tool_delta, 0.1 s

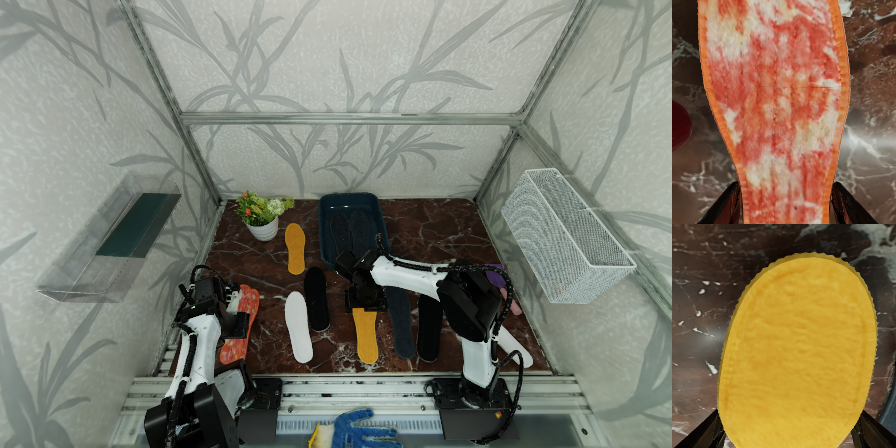R 90 836 340, 2 100 -6, 100 -2 1, 79. L -296 820 279, -1 98 21, 100 1 1, 57. Camera 878, 0 77 64, 100 0 0

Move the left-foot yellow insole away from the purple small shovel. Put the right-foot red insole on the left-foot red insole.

R501490493503502500487 L500501501499502501485
